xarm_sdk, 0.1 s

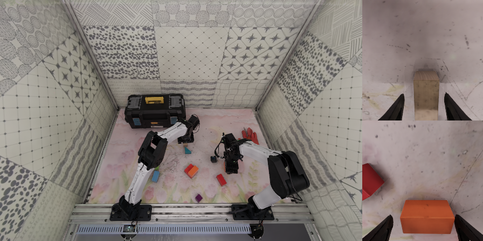R 236 -230 32, -2 -1 -100, 99 -11 -1, 82. L 412 28 34, 24 2 -97, 10 -100 1, 53. Camera -117 61 903, 63 -1 -78, -1 -100 1
right.set_servo_cartesian([235.6, -229.5, 32.5, -179.2, 0.5, 83.9])
right.set_gripper_position(749)
left.set_servo_cartesian([411.7, 27.7, 34.2, 179.6, -14.1, 5.6])
left.set_gripper_position(484)

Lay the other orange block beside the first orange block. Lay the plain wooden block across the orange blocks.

right.set_servo_cartesian([239.2, -227.7, 25.7, -179.9, 0.2, 83.9])
right.set_gripper_position(755)
left.set_servo_cartesian([413.4, 26.2, 24.0, 179.6, -14.0, 5.6])
left.set_gripper_position(482)
